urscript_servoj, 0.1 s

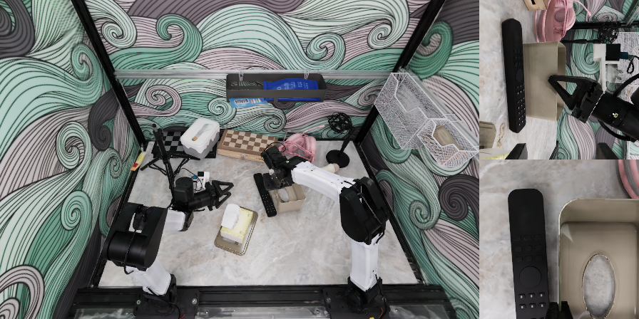R joints 33 116 89 -41 10 21, 409 -71 88, 41 5 -91, 17 -98 2, 2. L joints -11 95 30 47 49 -74, 346 109 139, 47 -86 -20, 6 -19 98, 52. Camera -137 75 878, 65 -1 -76, -1 -100 0
servoj([0.5844, 2.0231, 1.5545, -0.7240, 0.1821, 0.3702]) # right
rq_move(251) # right
servoj([-0.1883, 1.6532, 0.5274, 0.8129, 0.8528, -1.2904]) # left
rq_move(113) # left

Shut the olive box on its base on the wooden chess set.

servoj([0.5737, 1.9772, 1.6851, -0.9167, 0.1474, 0.3745]) # right
rq_move(255) # right
servoj([-0.2291, 1.7466, 0.4621, 1.2381, 0.8056, -1.5288]) # left
rq_move(114) # left
